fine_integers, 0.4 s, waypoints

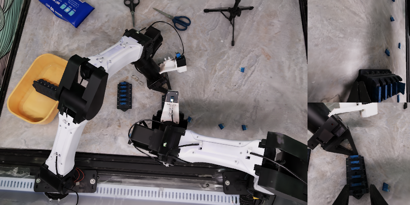R 214 -36 81, 74 -10 -66, -13 -99 1, 30. L 306 -31 19, -44 -57 -69, -81 -9 58, 0. Camera -2 -5 845, 31 3 -95, 1 -100 -3
21430,-3568,8097,28093,-1734,12640,2972,30594,-3116,1852,18765,-13964,-151,0

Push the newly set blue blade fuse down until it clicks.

21606,-4008,9069,29831,-4339,8014,2880,30751,-2108,-94,19310,-14365,-447,30
